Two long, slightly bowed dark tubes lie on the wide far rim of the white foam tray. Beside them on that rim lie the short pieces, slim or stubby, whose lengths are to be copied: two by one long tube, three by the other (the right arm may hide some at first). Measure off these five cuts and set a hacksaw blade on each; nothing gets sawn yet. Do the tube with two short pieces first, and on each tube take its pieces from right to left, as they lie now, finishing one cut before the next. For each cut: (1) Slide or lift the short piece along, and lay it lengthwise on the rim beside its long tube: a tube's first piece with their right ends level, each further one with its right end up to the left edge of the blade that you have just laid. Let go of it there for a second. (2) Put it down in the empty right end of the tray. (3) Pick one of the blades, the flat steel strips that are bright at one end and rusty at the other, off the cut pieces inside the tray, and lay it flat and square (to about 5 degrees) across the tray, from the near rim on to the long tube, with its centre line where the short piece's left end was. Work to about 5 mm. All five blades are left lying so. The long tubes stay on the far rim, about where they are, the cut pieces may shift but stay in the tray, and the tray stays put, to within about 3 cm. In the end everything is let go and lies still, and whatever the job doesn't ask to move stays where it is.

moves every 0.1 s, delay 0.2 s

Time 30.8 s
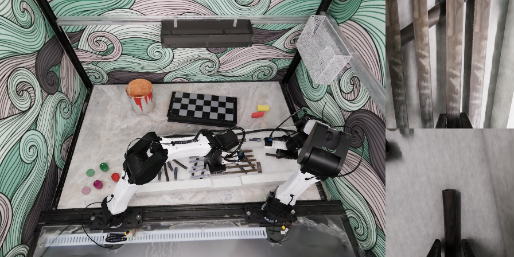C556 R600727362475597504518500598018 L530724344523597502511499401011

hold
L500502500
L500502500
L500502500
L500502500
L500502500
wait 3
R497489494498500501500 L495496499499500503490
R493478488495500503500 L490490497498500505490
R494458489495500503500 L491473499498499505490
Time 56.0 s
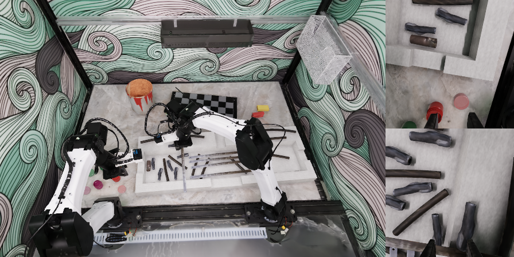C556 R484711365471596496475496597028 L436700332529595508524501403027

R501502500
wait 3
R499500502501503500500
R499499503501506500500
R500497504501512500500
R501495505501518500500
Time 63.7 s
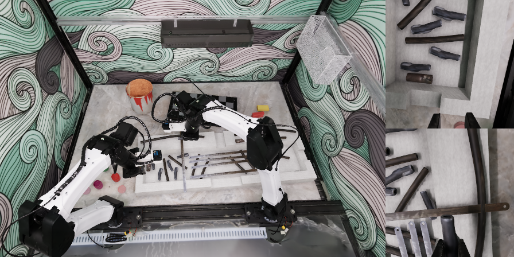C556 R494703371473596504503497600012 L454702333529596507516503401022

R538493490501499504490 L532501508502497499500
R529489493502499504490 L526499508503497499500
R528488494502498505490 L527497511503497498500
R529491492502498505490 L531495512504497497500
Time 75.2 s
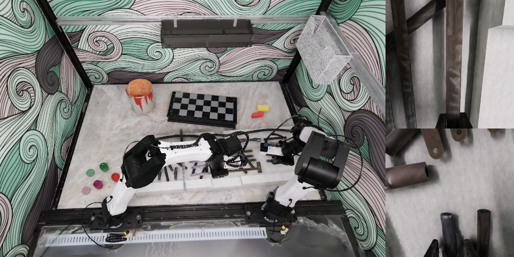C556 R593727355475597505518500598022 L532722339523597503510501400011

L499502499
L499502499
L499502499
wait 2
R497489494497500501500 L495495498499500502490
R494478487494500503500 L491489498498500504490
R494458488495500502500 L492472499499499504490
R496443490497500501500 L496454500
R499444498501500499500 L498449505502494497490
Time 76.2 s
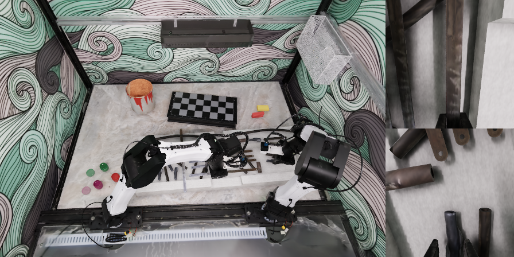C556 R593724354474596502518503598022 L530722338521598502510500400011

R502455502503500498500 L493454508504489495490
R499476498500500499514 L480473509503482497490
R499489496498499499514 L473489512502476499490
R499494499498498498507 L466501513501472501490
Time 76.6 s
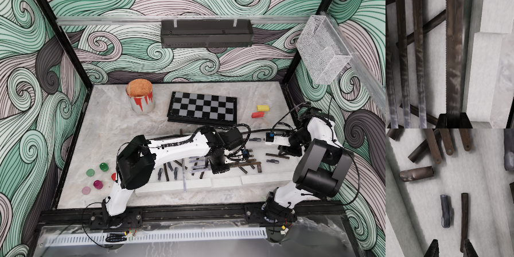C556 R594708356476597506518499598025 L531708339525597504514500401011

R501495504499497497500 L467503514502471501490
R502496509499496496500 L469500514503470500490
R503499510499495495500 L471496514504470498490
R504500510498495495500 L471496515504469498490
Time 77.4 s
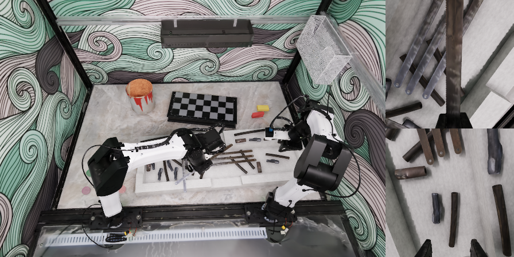C556 R595705361478597504514499599036 L510708341519597515561500421011

R504499510498494494500 L467499513504470500490
R505499510498494494500 L467499514504470500490
R505499511499494494500 L466500513504470500490
R505499510499493495500 L465500513503469500490
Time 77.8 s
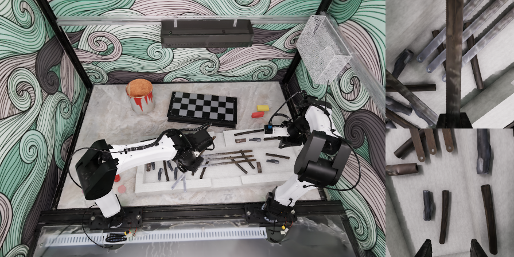C556 R595704365480598503510499600036 L500708343514597520581500441011

R504499509498493495500 L465500513503469501490
R505498510498493495500 L465500513503469501490
R504499510498493494500 L463500511503470502490
R504499509499494494500 L463501511503470502490
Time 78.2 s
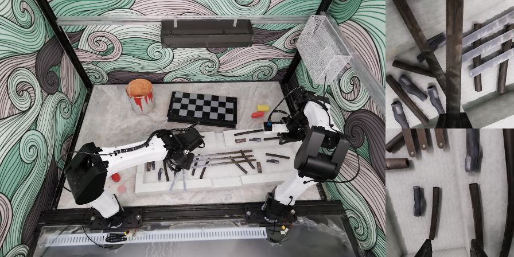C556 R596704370483599502505499600036 L490708345510597524594499466011

R504499509499494494500 L463501511503470502490
R504499509498494494500 L471507511503475501490
R505499510498494495500 L478512509503481501490
R504500506498494495500 L486511507503487501490
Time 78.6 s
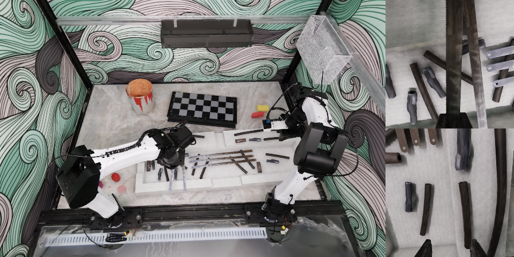C556 R597703374486599501501499600036 L481708347504596527600497493011

R503500504499495496500 L492510507503492502490
R502499502499495496500 L495508508504495502490
R502499503499496496500 L495510507503496503490
R503500504499496496500 L493511506503497503490
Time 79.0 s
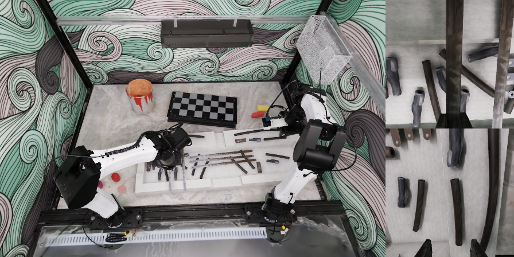C556 R597703376488599501497499600036 L478712348502596527600496504011

R503501503498496496500 L494511506502497504490
R502501503499496497500 L492511504501497505490
R501500504499496497500 L491511504501497506490
R501500502499497497500 L490511503501498506490
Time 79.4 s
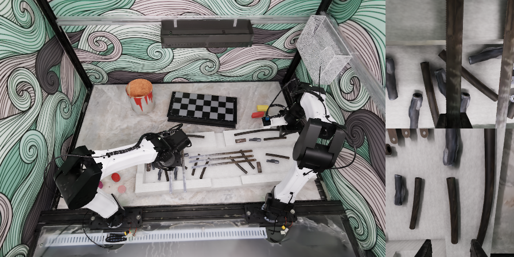C556 R598703378490599501495499600036 L478714348503596528600495505011

R501500502499497497500 L490510503501498506490
R502500500499498497500 L491507504501498506490
R502501499499498497500 L493505505501498505490
R502501499499498497500 L492505505501498505490
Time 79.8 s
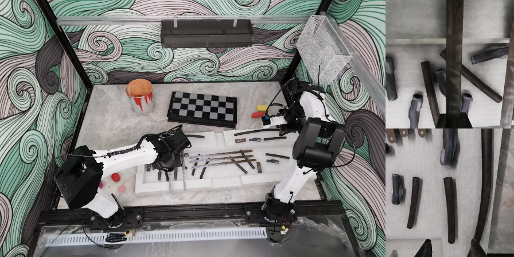C556 R598703379490599501494499600036 L477715347503596527600496505011

R502501499499498497500 L493505505501498505490
R501501499499498498500 L494504504501498505490
L496502502501499503490
L497500501
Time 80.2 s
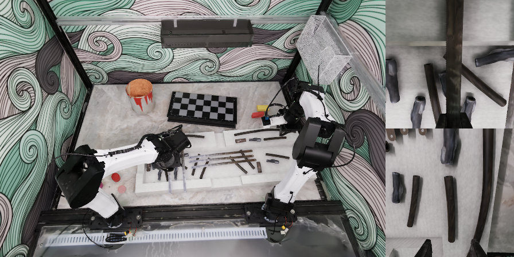C556 R598703379491600500494499600036 L476716348500596528600498506011

hold
hold
hold
hold
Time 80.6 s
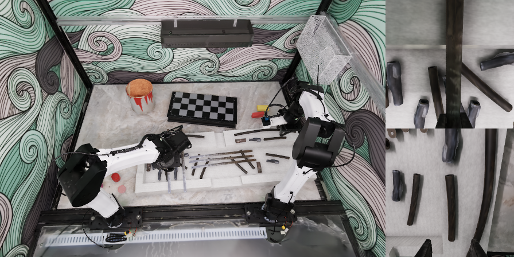C556 R598703379492600500492500600036 L476717349498596529600500507011

L500499499500500500526
L500499499500500500526
L500499500500500500520
hold
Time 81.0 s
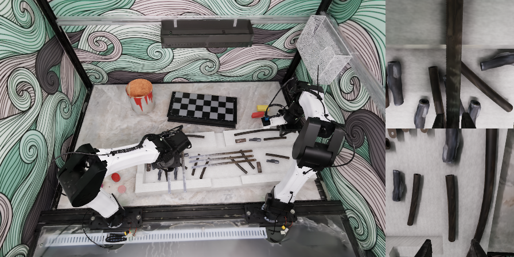C556 R598703379492600499492500600036 L475717349498596529600500507025

hold
hold
R501501503502500499488 L498495498499500501500
R502503506503500498488 L495491495498500502500
R503507508505500496494 L494478495498500502500
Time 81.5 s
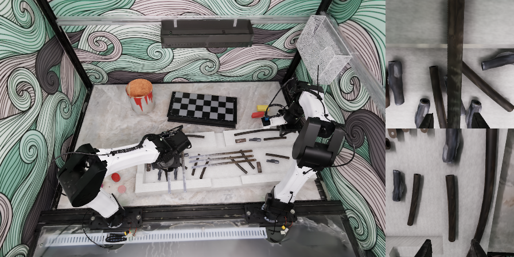C556 R598703379492600499492500600033 L475717348497596528600501507035

R504511509507499495500 L496466497498500501500
R504514506507500494500 L489460496
R505512506508500493500 L479463493
R504507507509500494500 L466472487498501501500
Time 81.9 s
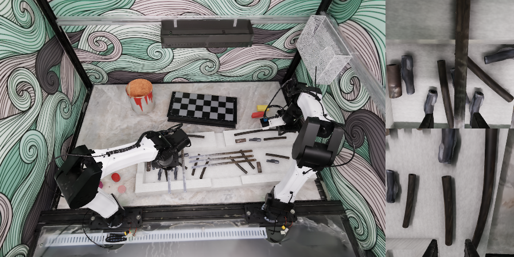C556 R598706379494600501491499600024 L474711348496596527600502508036

R504502507509500495500 L462478484498502501500
R504499507508501496500 L467485484497503501500
R503498505506501497500 L470492484496504502500
R502497504505501497500 L476497486496504502500
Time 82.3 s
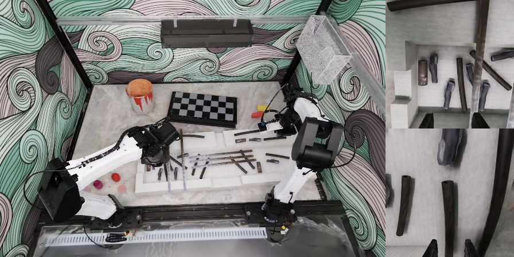C556 R598711379497600503490497599024 L465700346497596529599500510036

R502497502505501498500 L480499488496504501500
R502498502504501498500 L485499489496504500500
R502497501504501498500 L489499491497504500500
R502496502504501498500 L492500492497504500500
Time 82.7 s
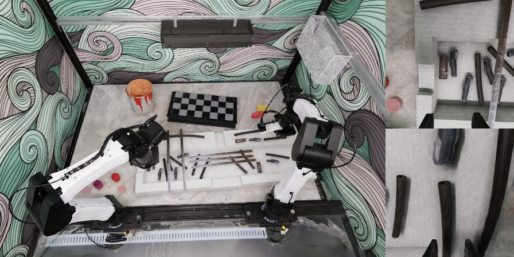C556 R598712380498600504490496599024 L456697343496596529599501510036

R502496501504501498500 L495502493497503500500
R502496501504501499500 L495501494497503499500
R502496501503501499500 L495500495498503499500
R502496501503501499500 L494499496499502498500
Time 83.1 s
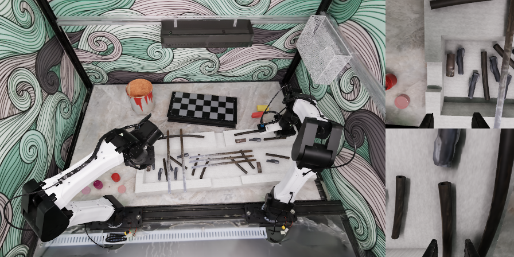C556 R598713380498600504490496599024 L453695342496596529600502509036

R501496500503501499500 L496500496499503498500
R501497500503501499500 L498502497499503499500
R501496500503501499500 L501503497498503499500
R502496501503501499500 L502504497498503499500
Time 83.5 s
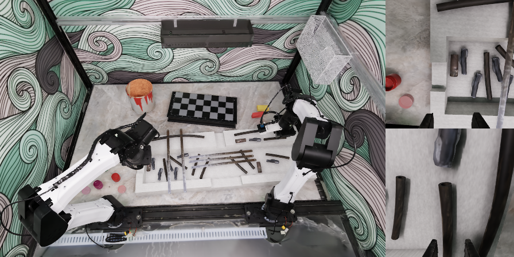C556 R598713380498600504490496599024 L451694342497595530600501510036

R502495502503501499500 L502504497498502499500
R502495501503501499500 L502504497498502499500
R502496501503501499500 L502504497498502499500
R501498501 L502503497
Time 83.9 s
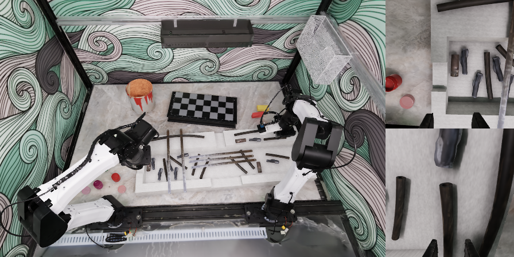C556 R598713380498600505490495599024 L451694342497595530600501509036

R501500500 L502502499
hold
hold
hold
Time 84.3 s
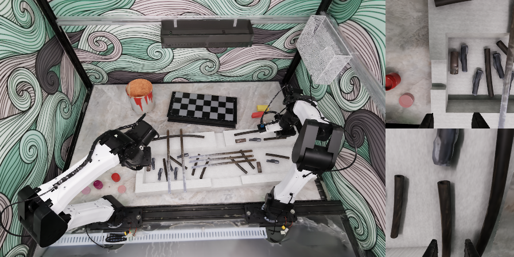C556 R598712380499600507490493599024 L451695341497596528600501507036

hold
R500504499498501500500
R500508498497501501500
R500511498496501501500
R500513498495500501500
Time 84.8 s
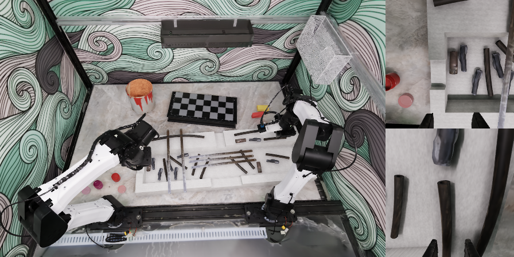C556 R598712380499600507490493599024 L451695341498596528600500507036

R499516497494500502500
R499518497493500502500
R499517497493500502500
R499514497495500502500
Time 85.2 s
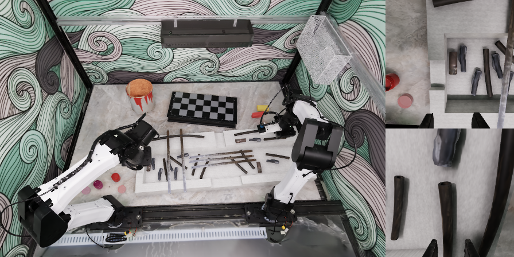C556 R598714379499600505490495599024 L452695341498596529600500507036

R499510498496500501500
R499508499497500501500
R499508499497500501500
R500508498497501501500
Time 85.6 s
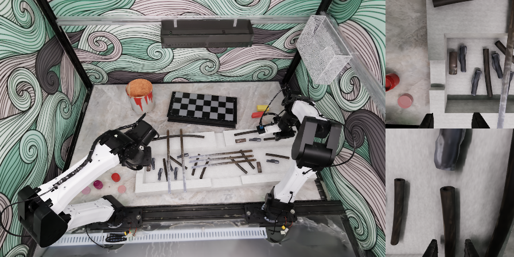C556 R598716379498600503490497599024 L452695341498596529600500507036

R500508498497500501500
R499507499
R499504499
hold
hold
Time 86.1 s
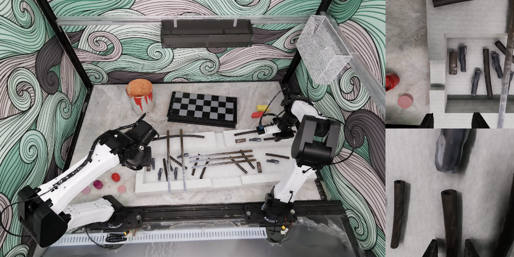C556 R598717379498600501491499600024 L452695341498596529600500507036

hold
R500499500500500500476
R500499500500500500476
R500499500500500500492
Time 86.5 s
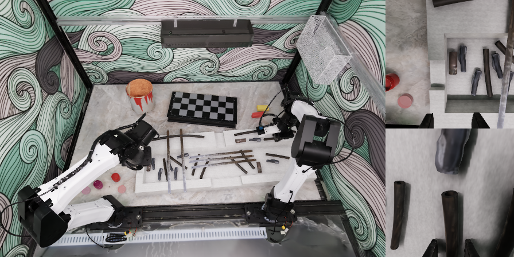C556 R598718379497600500491500600017 L452695341498596529600500507036

R500499500500500500492
R500499500500500500492
R501494498499500500492
R502489496498501501492
R514488499499502500492
R522489502
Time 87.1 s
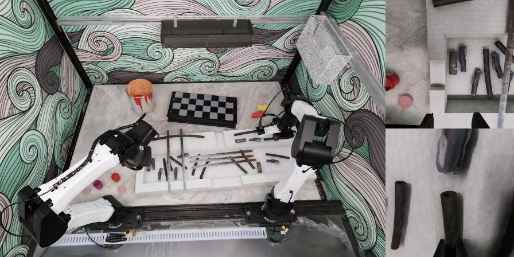C556 R598717378497600500491500600009 L452695341498596529600500507036

R527492502500502500492
R521497500
R515501499
R512502500499498500492
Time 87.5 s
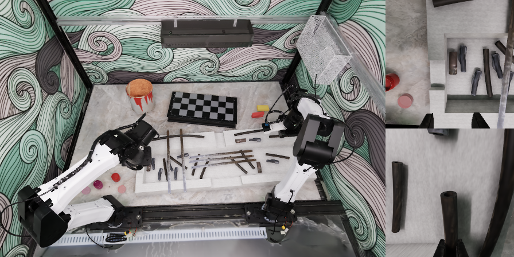C556 R604714380497600501495499600009 L452695341498596529600500507036

R512503501
R512502501
R511502502
R511502502501498499492
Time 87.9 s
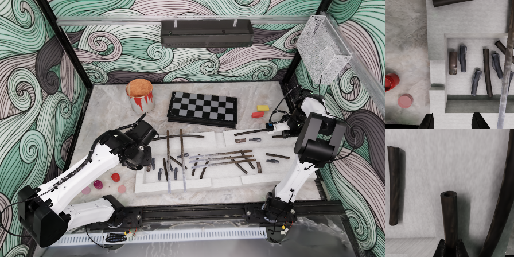C556 R608715380497600500496500600009 L452695341498596529600500507036

R509501502
R508502502
R508504502
R507503503
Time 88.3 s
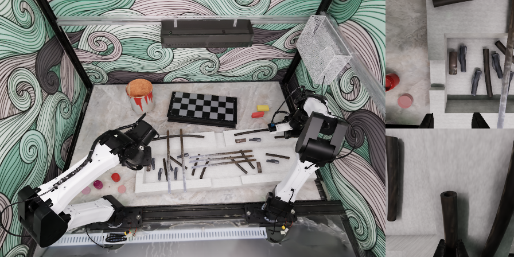C556 R610716379497600499496501600009 L452695341498596529600500507036

R506503503
R504502502
R504501502
R503501502
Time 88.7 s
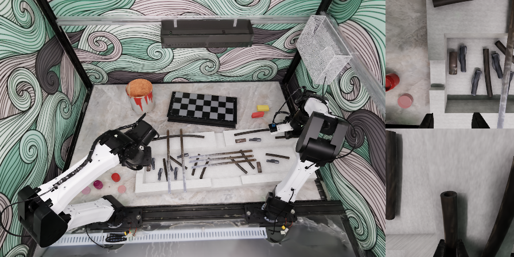C556 R611716380497600499495500600009 L452695341498596529600500507036

R503501502
R503501502
R502501501
hold
hold
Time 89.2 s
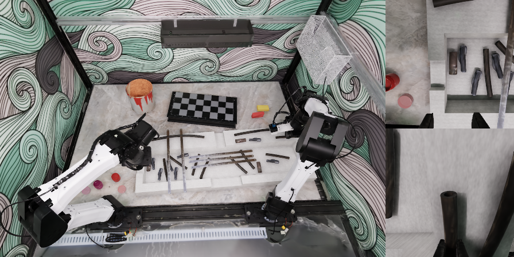C556 R612716380498600500494500600009 L452695341498596529600500507036

hold
hold
R500500500500500501515
R500500500500500501515
R500500500500500501513
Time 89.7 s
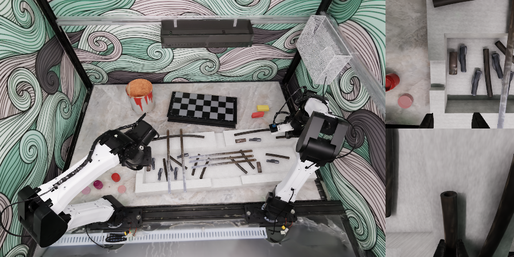C556 R612716380498600500494499600010 L452695341498596529600500507036

hold
hold
hold
R499502500
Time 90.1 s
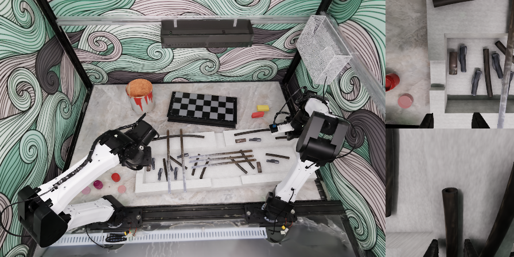C556 R613717380498600500494500600023 L452695341498596529600500507036

R499504500
R499504500
R499504500
R498503500
R498503500
R498503500
R498503499
R498502499
R498503498
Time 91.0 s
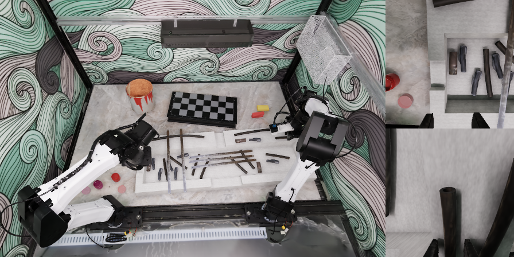C556 R613717380498600501494499600023 L452695341498596529600500507036

R498502498
R499501498
R499500499
hold
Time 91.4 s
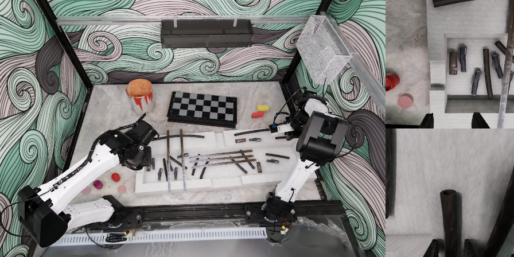C556 R612718380497600500494499600023 L452695341498596529600500507036

R500500499499501500477
R500500500500501499477
R500500500500501499492
R500499500500500499492
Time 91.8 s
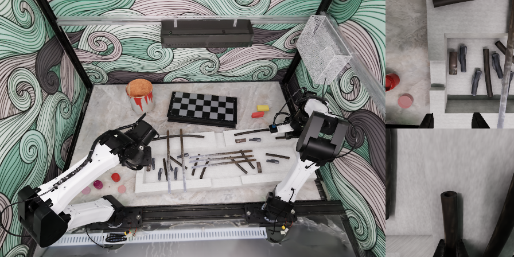C556 R612718380497600500494499600009 L452695341498596529600500507036

R500499500500500499492
R499495497498500500492
R498491494497500501492
R497479494
R497466495
R495462490501503499492
R491464480503506498492
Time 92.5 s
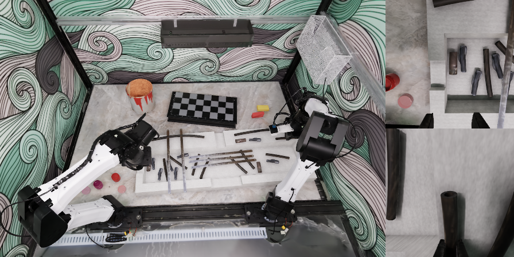C556 R612716379496600498494502600009 L452695341498596529600500507036

R484474466503508498492
R481483459502509499492
R480493458501510499492
R487495473501508499492
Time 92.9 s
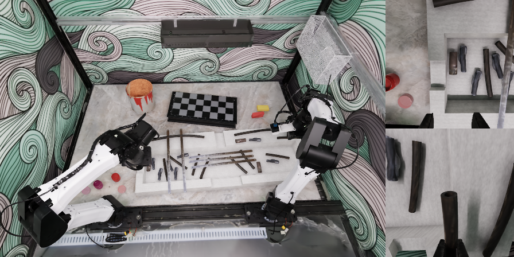C556 R609709372497600500499500600009 L452695341498596529600500507036

R488496476502508499492
R488497476503508498492
R485498470503508498492
R487496474503508498492
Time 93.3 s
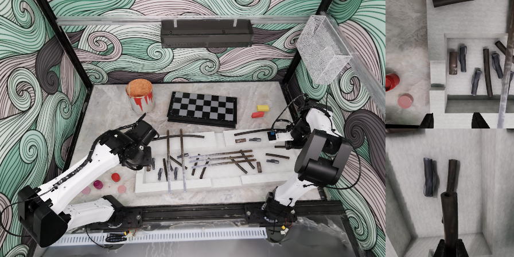C556 R604709361496600498507502600009 L452695341498596529600500507036

R492494487504506498492
R494498491503505498492
R495502492503504499492
R494503491503503499492
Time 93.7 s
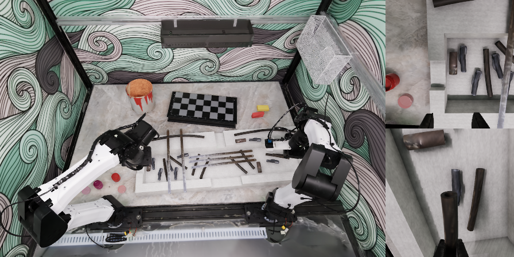C556 R600710352496600499514502599009 L452695341498596529600500507036

R495501494503502498492
R497500497504502498492
R497499498504502498492
R497500498503501499492
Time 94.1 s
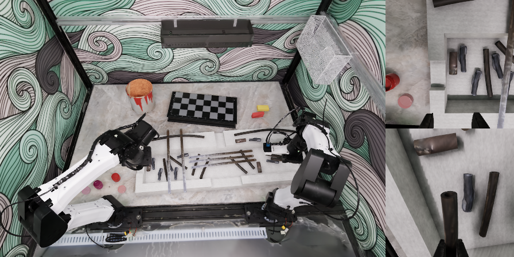C556 R598712348496600498517502599009 L452695341498596529600500507036

R498501499
R498502500502500499492
hold
R500498503
